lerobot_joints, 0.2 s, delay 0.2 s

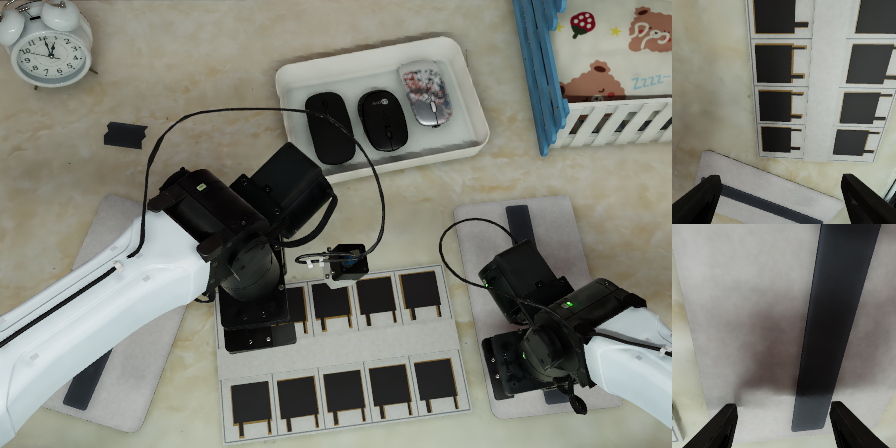R joints 29 79 37 -48 8 18, 182 -228 26, 7 -12 -99, 18 -98 13, 64. L joints -42 96 76 -64 0 40, 243 85 122, 8 -7 -99, -99 -13 -7, 86. Camera 10 13 868, 39 -1 -92, 0 -100 1
{"right_j1.pos": 29.4, "right_j2.pos": 79.0, "right_j3.pos": 37.0, "right_j4.pos": -48.0, "right_j5.pos": 8.2, "right_j6.pos": 18.0, "right_grip.pos": 74, "left_j1.pos": -41.9, "left_j2.pos": 96.1, "left_j3.pos": 76.2, "left_j4.pos": -64.0, "left_j5.pos": -0.2, "left_j6.pos": 40.5, "left_grip.pos": 100}

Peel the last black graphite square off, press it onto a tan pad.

{"right_j1.pos": 35.0, "right_j2.pos": 83.4, "right_j3.pos": 41.6, "right_j4.pos": -49.5, "right_j5.pos": 5.3, "right_j6.pos": 28.8, "right_grip.pos": 75, "left_j1.pos": -41.9, "left_j2.pos": 96.1, "left_j3.pos": 76.2, "left_j4.pos": -64.0, "left_j5.pos": -0.2, "left_j6.pos": 40.5, "left_grip.pos": 100}
